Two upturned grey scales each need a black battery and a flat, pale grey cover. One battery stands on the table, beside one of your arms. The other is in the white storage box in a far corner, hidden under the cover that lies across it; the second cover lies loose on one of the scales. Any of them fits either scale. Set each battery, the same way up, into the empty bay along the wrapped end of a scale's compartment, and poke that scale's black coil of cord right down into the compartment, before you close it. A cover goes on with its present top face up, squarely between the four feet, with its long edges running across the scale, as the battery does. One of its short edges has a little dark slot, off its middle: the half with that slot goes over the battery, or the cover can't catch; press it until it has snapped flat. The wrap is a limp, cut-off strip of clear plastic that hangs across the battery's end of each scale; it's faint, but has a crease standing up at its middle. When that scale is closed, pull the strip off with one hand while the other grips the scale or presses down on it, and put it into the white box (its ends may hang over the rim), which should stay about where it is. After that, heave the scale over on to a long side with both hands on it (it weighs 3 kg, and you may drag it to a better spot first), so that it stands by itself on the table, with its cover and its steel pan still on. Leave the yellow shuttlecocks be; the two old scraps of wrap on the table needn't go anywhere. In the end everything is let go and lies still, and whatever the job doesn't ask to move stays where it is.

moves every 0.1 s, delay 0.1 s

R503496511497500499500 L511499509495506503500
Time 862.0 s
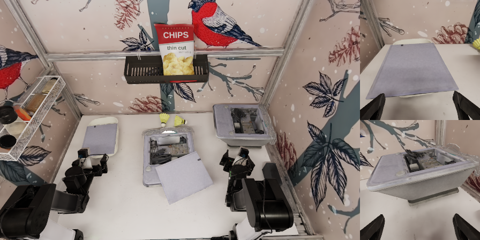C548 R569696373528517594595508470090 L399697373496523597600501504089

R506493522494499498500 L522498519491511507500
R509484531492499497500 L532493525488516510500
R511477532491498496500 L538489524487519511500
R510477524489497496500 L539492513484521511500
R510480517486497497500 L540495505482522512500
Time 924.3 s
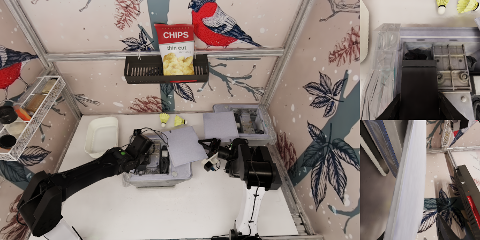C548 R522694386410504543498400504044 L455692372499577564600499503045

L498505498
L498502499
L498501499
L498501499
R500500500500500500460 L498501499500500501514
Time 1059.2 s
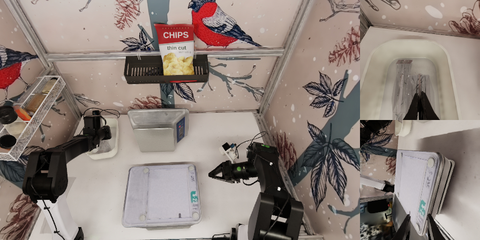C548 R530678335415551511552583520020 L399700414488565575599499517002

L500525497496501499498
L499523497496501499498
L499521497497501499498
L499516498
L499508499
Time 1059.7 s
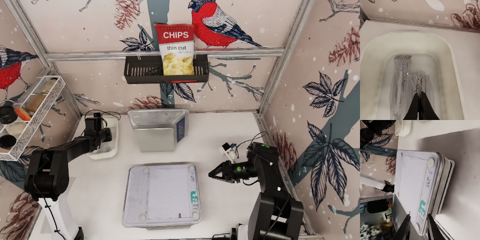C548 R530678335415551511552583520020 L399706413489568572599499516002

hold
L499496502
L499496502
L499497502
L500498501
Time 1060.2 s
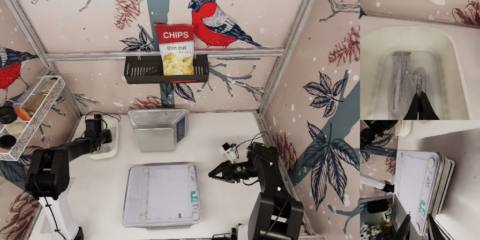C548 R530678335415551511552583520020 L399707413489568573599499516002

L500498501
hold
hold
hold
R498509493493503503540 L500499500500500501540
R496517486487506506540 L500499500500500501540
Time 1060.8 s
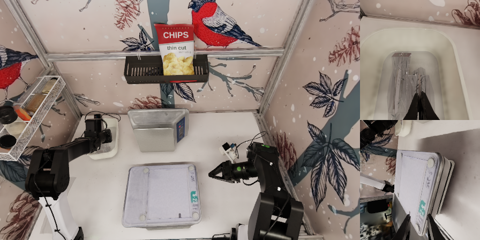C548 R530679335415551511552583520030 L399706413489568573599499516009

R495519483484508508523 L500484500499500501529
R496515486486508508500 L500470500499500500505
R496511490488508508500 L500455500
R497507495492506506500 L500455501
R496507494491506506500 L501449495
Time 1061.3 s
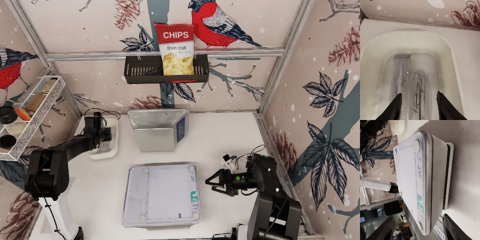C548 R528687328411545509545589497062 L398700414489568573599499515045

R496509493491506507500 L502451489
R496512489488507508500 L502449485
R497508493491505506500 L502458488
R497511492489506507500 L507468480494503498500
R495515488486508509500 L511481469488507495500
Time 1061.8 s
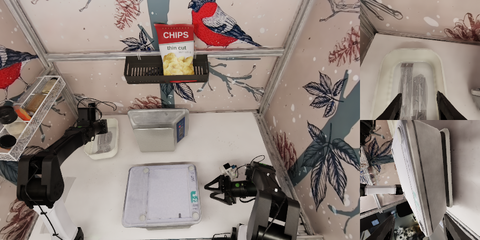C548 R527691324409540510538591484062 L398685412489567573599499515045

R495520483481510510500 L516495458483510492500
R494521483480510511500 L519501453482512490500
R496514491485508508500 L516502460485510491500
R498507497491505505500 L518506457485510490500
R500501502497502503500 L520511453483510489500
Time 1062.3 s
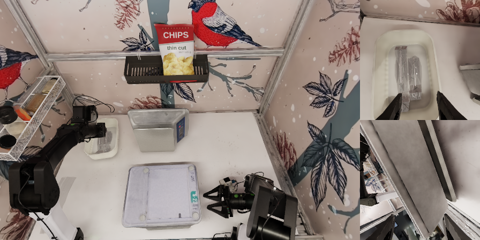C548 R524698317406533513526589462062 L402685401502579561600493506045

R500500502498501502500 L519510454484509490500
R500500501498501502500 L520508451484509489500
L521506449484510487500
L520505451485509488500
L521503450485508486500
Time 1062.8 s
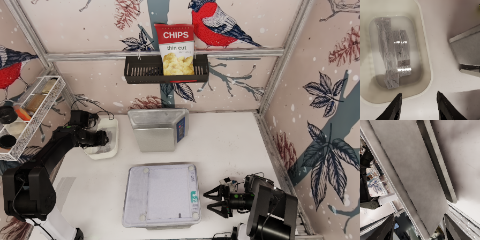C548 R525698318406532514525589461062 L407690387517587546598482498045

L523502447484508485500
L522501449485508486500
L523498447484507485500
L524496445484507484500
L523496448484506484500
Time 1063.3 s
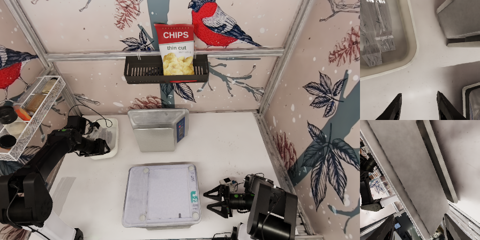C548 R525698318406531514524589460062 L413691373532589531595468494045

L524493446484506483500
L525491444483505482500
L524490447485505483500
L525487446484504482500
L526484445484504480500
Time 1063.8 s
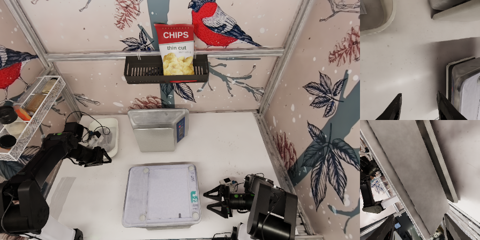C548 R525698318406531514524589460062 L418690360546587518589454494045

L524484449485503481500
L526481447484502480500
L527478447483501479500
L525479452484501481500
L526478451483499478500
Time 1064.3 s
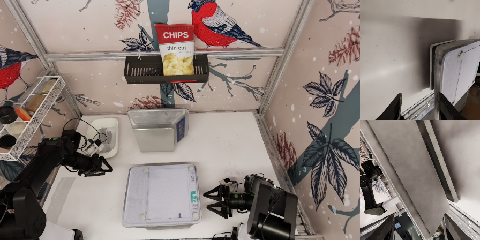C548 R525698318406531514524589460062 L424686346561579506579439499045

L527477449482498476500
L529487448480498473500
L531495451479498472500
L530507456480497473500
L527510463483496475500
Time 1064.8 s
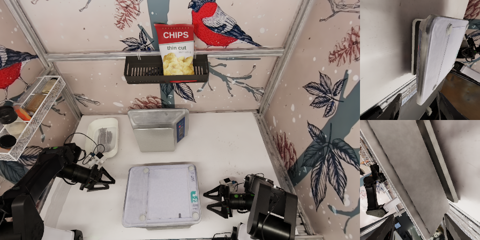C548 R525698318406531514524589460062 L432688329580560492561422515045

L523508472487496478500
L517500484492497483500
L514497488493497486500
L513497487493497487500
L513499483491496487500
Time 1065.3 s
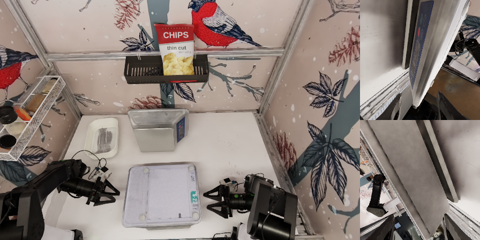C548 R525698318406531514524589460062 L436693323588547489548415523045

L512498483491496488500
L510496486491497489500
L509494488492497490500
L509494489492497491500
L509495488492497491500
